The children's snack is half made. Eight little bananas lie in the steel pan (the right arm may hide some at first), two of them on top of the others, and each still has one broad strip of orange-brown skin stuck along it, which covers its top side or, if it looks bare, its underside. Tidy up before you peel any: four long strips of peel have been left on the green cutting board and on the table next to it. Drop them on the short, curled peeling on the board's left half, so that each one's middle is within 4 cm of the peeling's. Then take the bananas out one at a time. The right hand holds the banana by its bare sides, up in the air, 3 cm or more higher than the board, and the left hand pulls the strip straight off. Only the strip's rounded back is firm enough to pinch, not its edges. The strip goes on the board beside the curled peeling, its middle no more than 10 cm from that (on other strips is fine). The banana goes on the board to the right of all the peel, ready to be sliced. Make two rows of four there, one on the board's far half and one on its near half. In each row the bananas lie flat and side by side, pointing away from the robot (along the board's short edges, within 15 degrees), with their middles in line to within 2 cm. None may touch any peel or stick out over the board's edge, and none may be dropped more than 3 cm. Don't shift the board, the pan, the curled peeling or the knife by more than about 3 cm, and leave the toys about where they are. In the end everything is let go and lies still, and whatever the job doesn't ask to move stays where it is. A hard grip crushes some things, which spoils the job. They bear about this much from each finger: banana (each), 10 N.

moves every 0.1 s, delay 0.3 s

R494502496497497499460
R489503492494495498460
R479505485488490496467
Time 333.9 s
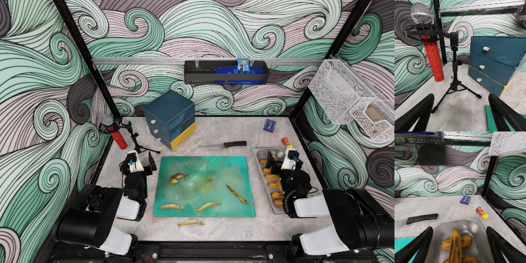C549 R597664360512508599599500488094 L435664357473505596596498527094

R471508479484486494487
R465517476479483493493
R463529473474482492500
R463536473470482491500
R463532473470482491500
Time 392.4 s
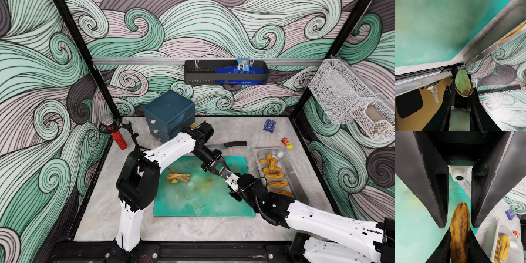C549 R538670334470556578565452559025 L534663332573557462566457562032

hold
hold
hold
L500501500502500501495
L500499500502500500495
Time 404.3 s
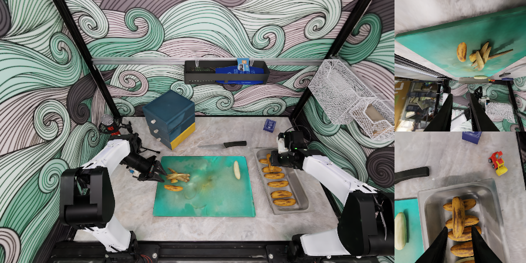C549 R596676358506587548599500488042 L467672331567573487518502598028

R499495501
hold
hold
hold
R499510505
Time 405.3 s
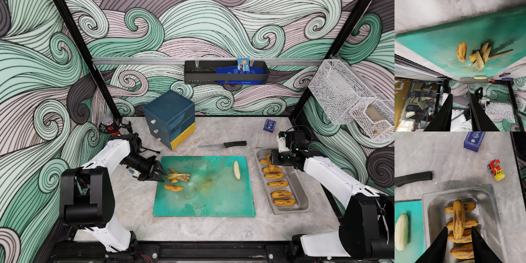C549 R595677361506585552600499490042 L467672331567573487518502598028

R499516507
R500511506
R500509504
R500508502
R500508500
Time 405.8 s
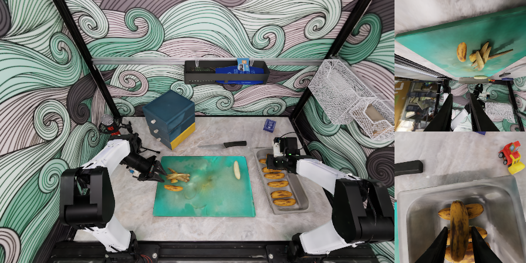C549 R595687362505586551600500491042 L467672331567573487518502598028

R500508499
R500509499
R499508499
R500505499499500500495
R500502499499500500495
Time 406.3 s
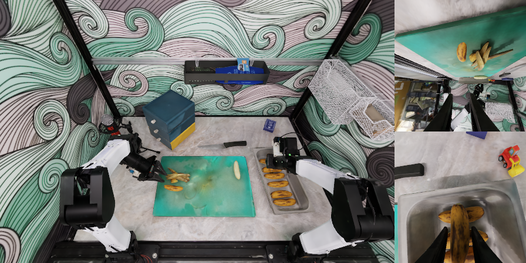C549 R595688363505585552600500491042 L467672331567573487518502598028

R500500500500500500495
R500499500500500500495
R500499500500500500495
R500500500500500500495
R500499500500500500495
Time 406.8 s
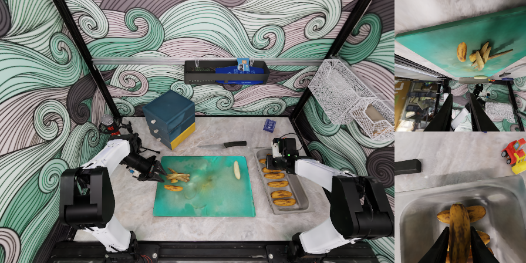C549 R595690362505586551600500491036 L467672331567573487518502598028

R500499500500500500495
R500499500500500500495
R500499500500500500495
R500500500500500500495
hold
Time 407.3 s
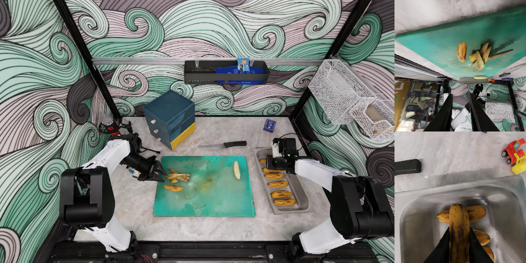C549 R595690362505586551600500491027 L467672331567573487518502598028

hold
hold
R500493500500500500495
R500487500500500500509
R499472500501498499500
R497458499502496498500
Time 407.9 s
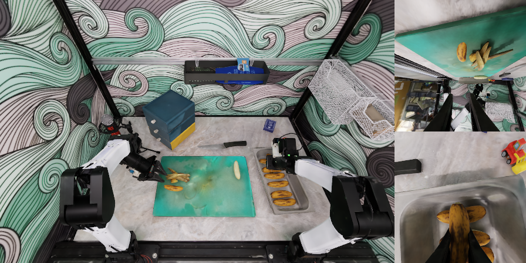C549 R595690362505586551600500491025 L467672331567573487518502598028

R497451501505496498500
R491448498508492496500
R485452492509488495500
R483462490507487495500
R477467486508485494500 L509497501502503498500
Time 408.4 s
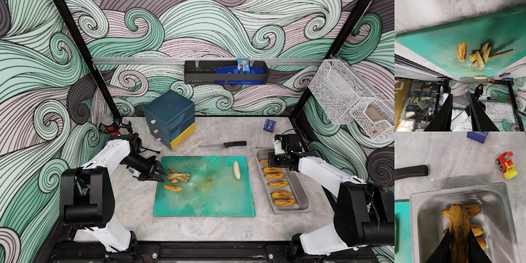C549 R595681362505585552600499493025 L467672331567573487518502598028

R473473482508484493500 L517494503504505497500
R475480482507486493500 L518494504504506496500
R474487480508487493500 L529489507506509494500
R474492481508488493500 L537485510508511492500
R473495481509488493500 L542484511508512490500
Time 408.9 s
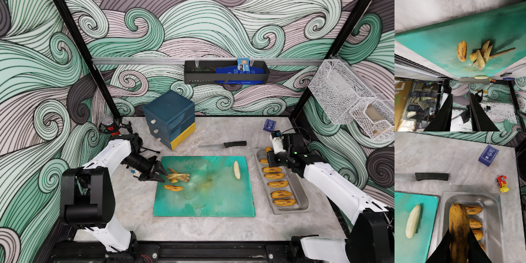C549 R585667356498579561599492514025 L470671331567573485521501598028

R470492484511488493500 L545484511508513489500
R469490486514488493500 L545485511508512489500
R469491487514489494500 L544485511508513489500
R470491487514489494500 L545484510509513489500
R470490488515490495500 L546484511509513489500
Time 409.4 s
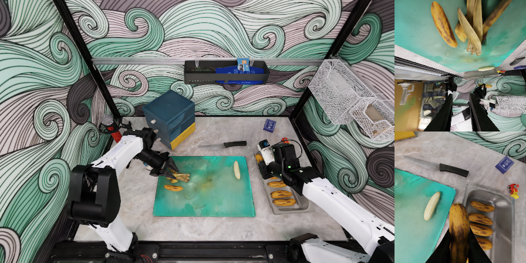C549 R572668346491576565593483532025 L484666334569570481536490593028

R470490489515490495500 L545484510508513489500
R469490489515490495500 L546484510508514488500
R468490490515490495500 L547485510508514488500
R470489491515491496500 L544487507507514489500
R472490496514492497500 L541491503507514489500
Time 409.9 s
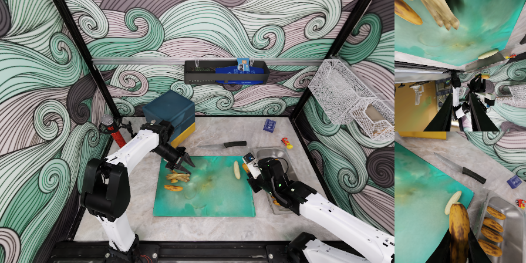C549 R558670337483570569583472549025 L501660337572565475551476583028

R476489502514493498500 L536495501506512490500
R479490505513494499500 L531498499505511491500
R482492505511495499500 L527498501504509492500
R484492505510496500500 L524498503504508492500
R486491506509497500500 L520498502504507492500
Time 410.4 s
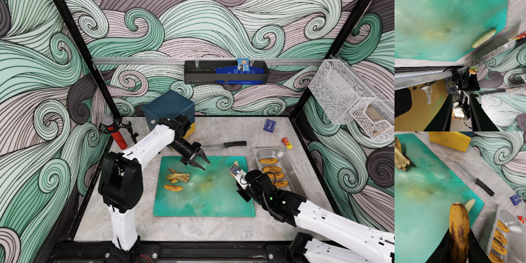C549 R546671332476564573571461558025 L515657338572561469561464571028

R488491506508498500500 L518499501503506493500
R490492506507499501500 L517500500503505494500
R490492505507499501500 L517499501503505494500
R489491505507498501500 L517499502503505494500
R490492505507498501500 L517499502503505494500
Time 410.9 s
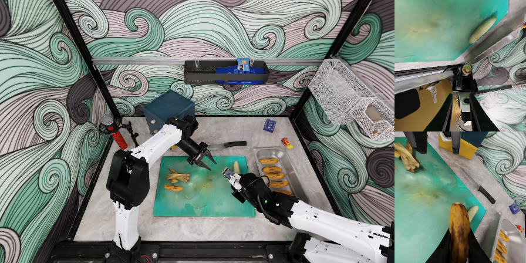C549 R541672332473561574566456561025 L520657338573560466564459565028

R493492505506500501500 L514500502502504494500
R496491505505501502500 L511500501501503495500
R498491504504501502500 L509499502501502495500
R498491504504502503500 L508499502501502495500
R498491504504502503500 L508499502501502495500
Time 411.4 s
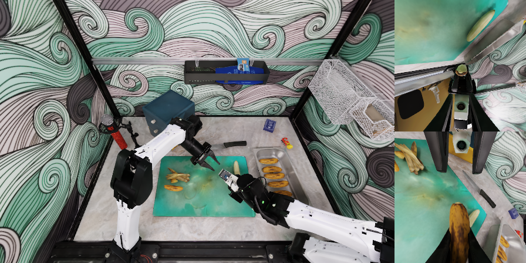C549 R538672333471559575563453562025 L523658337572559464566456561028

R499492504504502503500 L508499502500501496500
R499494503503501502500 L507500502500501497500
R500497501 L505499501
L503499501
hold
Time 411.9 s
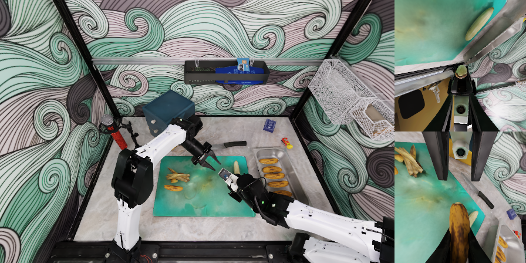C549 R538670334470557577564452560025 L524658338573558464565455561028

hold
hold
hold
L505505496501500500500
L511509493502500499500
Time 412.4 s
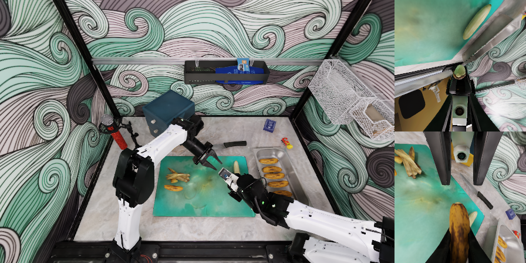C549 R538670334471556578565452559025 L525657338574556463565453560028

L516514488502500499500
L517513487502500499500
L515506491503499498500
L511499496505498497500
L508497498504497498500
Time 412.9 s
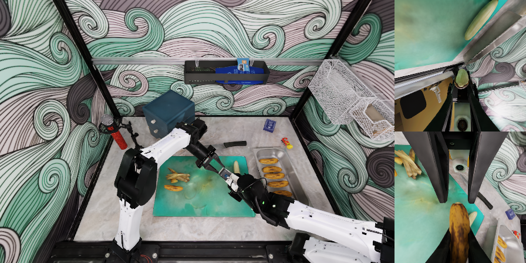C549 R538670334470555578565452559025 L530663334573556461566454559028

L507495498504497498500
L506494497504498499500
L503493498503498499500
L499492499503498500500
L497492500503498500500
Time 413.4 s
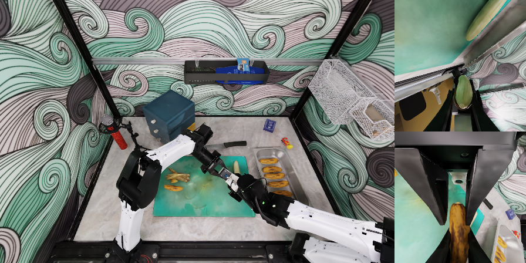C549 R538670334470555578565452559025 L534666333574555462565452558028

L496493499
L496492499
L495492498
L496493499502499501495
L497496501502499501495
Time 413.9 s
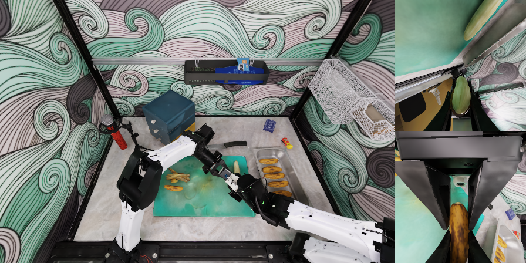C549 R538670334470555578565452559025 L535666332575555463565451558028

L498501501500499501495
L499503501499499501495
L499503500499500501495
L500502500500500500495
L500501500500500500495
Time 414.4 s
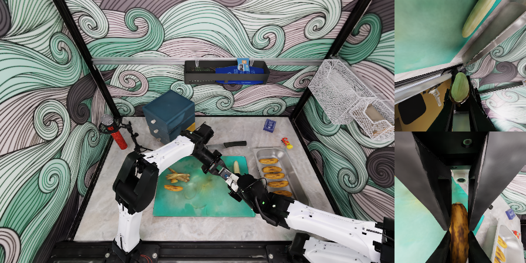C549 R538670334470555578565452559025 L534664332575556465564450558022

L500501500500500500495
hold
hold
hold
L500500499500500500495
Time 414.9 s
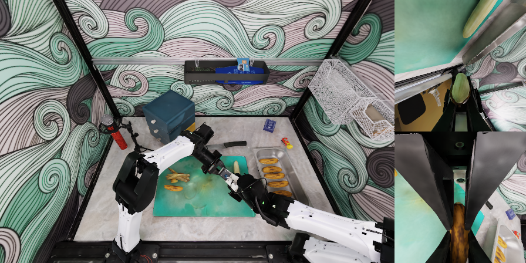C549 R538670334470555578565452559025 L534664332575556465564450558016

L499499498500500500509
L499497497
L498494496
L498493495
L498492495
L499492496
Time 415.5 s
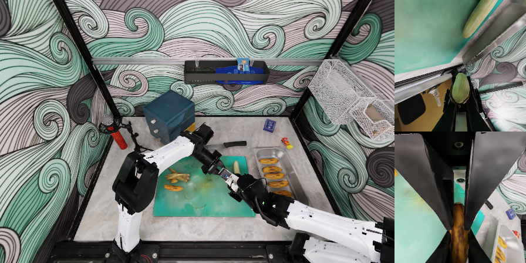C549 R538670334470556578565452559025 L534664332575556465564450558015

L500493497
L500494497
L500494497
L500494497
L500494497
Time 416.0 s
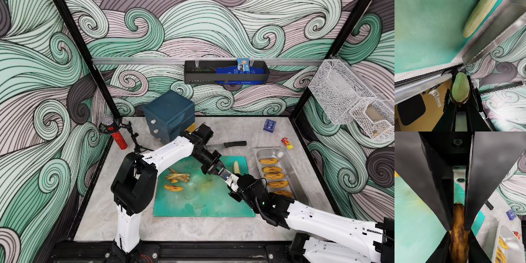C549 R537670333469555577565452560025 L534663332575556466564450558016

L500495497
L501497499
hold
L502501501
L502501501
L501501501
L501501501
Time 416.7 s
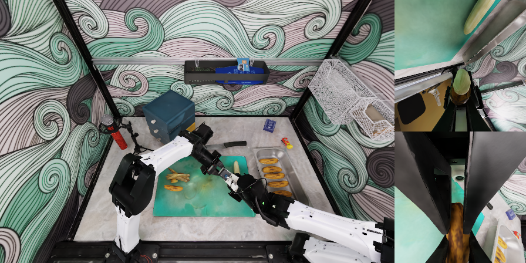C549 R538670334470555578565452559025 L533662330575556465564450558016

L501501501
L501501502
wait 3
R503501498 L498499503
R506503495 L495498504
R513506490 L490495507
R518508486 L486493508
R521509484 L481492511
R521509484 L478494512
R519509487498501500500 L476498508496499502500
R517510491497502501500 L473501504495499503500
R510510502494507503500 L465507498492494505500
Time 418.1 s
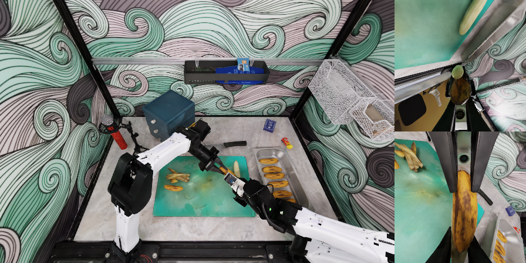C549 R544672328470555578565452559025 L530657334576556467563447557016

R504512510490511506500 L459510493490490507500
R499510510491510506500 L465509490491491506500
R494502515492512509500 L464505489492490506500
R490496519492513512500 L463505490493488507500
R490495520493513511500 L463507490493488507500
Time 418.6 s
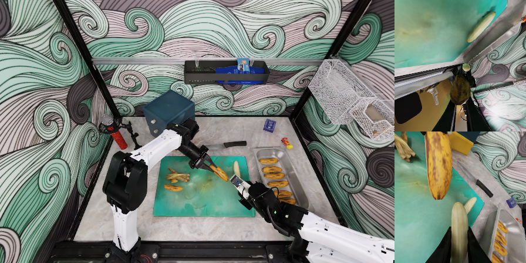C549 R549676328476559577569455557025 L520660335576557468562455564016

R490498521492514511500 L460510491492487509500
R491501519490515511500 L459511491492486510500
R493502518491514510500 L463512490492487509500
R492502519491514511500 L460512489492487510500
R492504518490515511500 L458513489491486510500
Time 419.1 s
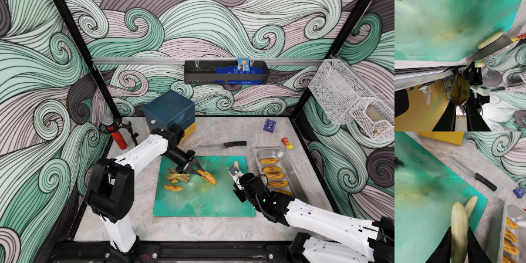C549 R547678335483565574581467548025 L507663332576559473554465576016

R493504516490513510500 L462513489491488510500
R492504518489515510500 L460515486490487510500
R493505518489516510500 L459516484489486511500
R493505516490514509500 L463515484489488510500
R494507516489515509500 L466522485488487510500
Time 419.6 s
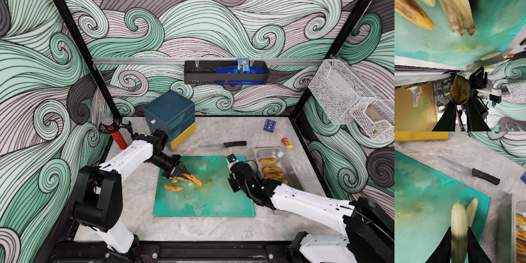C549 R544679344490572569592481534025 L492667330575564481542477588016

R494508517487516510500 L471531486487486511500
R494507514489513508500 L477529486488488510500
R495512512488515509500 L481533491491488509500
R496518509487516509500 L484536495493488509500
R496528508487515509500 L486535495494490507500
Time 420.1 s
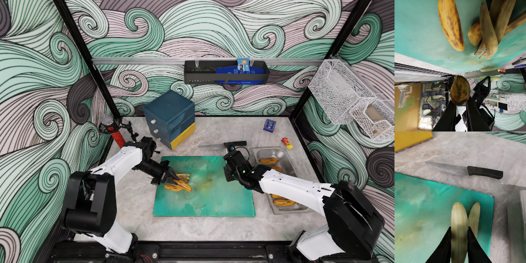C549 R542680351495578562598492519025 L481674327572568485529491595016

R498535505489514508500 L489529497495493506500
R499533499492509506500 L492519500497496504500
R498526500495505504500 L493514497496497504500
R497515501498503504500 L493510494496498504500
R498510500499502503500 L494509492495498503500
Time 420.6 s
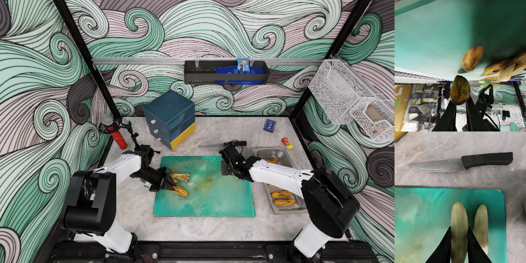C549 R541689355498585553600501502025 L478684326569571488520497598016

R500508499 L494508492495498503500
R501508498 L494508491495498503500
R501508498 L495507492495499503500
R501508498 L496504494496499502500
R501507498498500500514 L498502496497500501514
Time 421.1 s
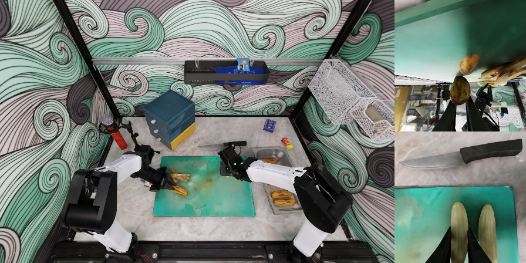C549 R540692356497585552600504498025 L477686327568572489518497598016

R501506498498500500509 L499501497498500500513
R501503499 L500500498499500500508
R500502499 L500500498
R501502499
hold
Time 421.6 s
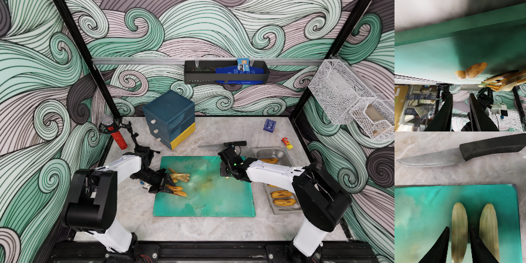C549 R540693356497586551600505498035 L476687325567573488517501598028

hold
R501493499 L499489501
R501485499500499499500 L498479501
R502475499500494498500 L494465502
R500463501501488498500 L491453505503501500500
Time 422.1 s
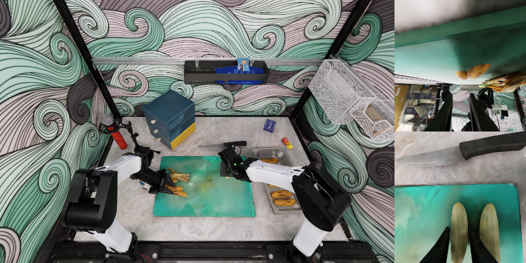C549 R540694356497586550600505498035 L476687325567573487517502598028

R498455504503481499500 L491455504503501500500
R496453504505475499500 L492464499
R501458503505472498500 L495479495
R505463502504469496500 L497487495
R514466504504468496500 L499491498
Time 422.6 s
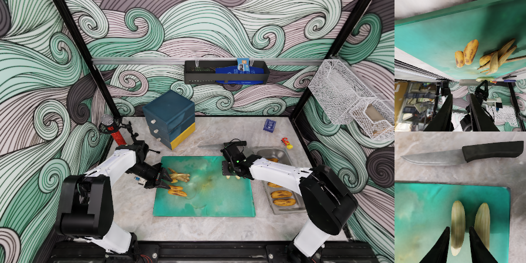C549 R541688355494587548600503507035 L473676326567573488516501599028

R520467505504467496500 L500492501504502500500
R524470506504467497500 L500492504505501500500
R525474505504466497500 L500492504505501500500
R525478505505464497500 L500493504504501500500
R525480504505463498500 L500495503503501500500
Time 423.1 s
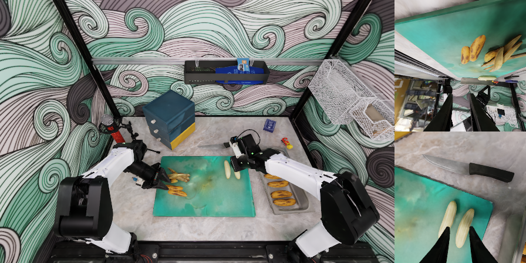C549 R549680358483587546593499537035 L472674324567573485516505599028

R525481504506463498500 L500498502
R524482505506463498500
R524486504505462498500
R524492503503462498500
R525495500502463498500
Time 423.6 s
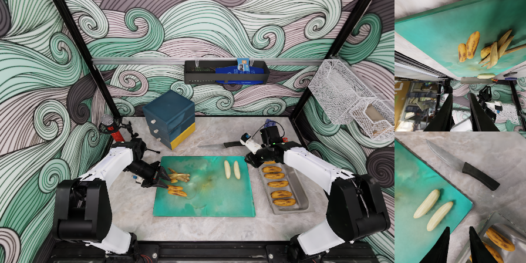C549 R565676361472587540576495565035 L472672325567573487517501598028

R525494498502463498500
R525493497502463499500
R525492497502463499500
R524494495501465499500
R519495492500468500500
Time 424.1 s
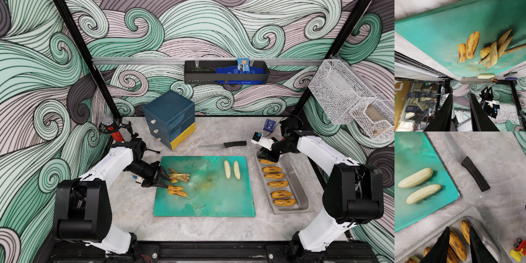C549 R580675367463588531547489587035 L472672325567573487517501598028

R513494490499472501500
R508495489499476502500
R505496489498480502500
R503497489498484502500
R502497491498487503500
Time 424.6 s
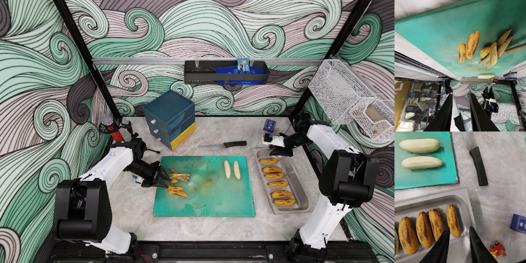C549 R593675370459589521515485598035 L472672325567573487517501598028

R501497492498489503500
R500498492498491503500
R498500492498493503500
R496502492497494503500
R495500493497496503500
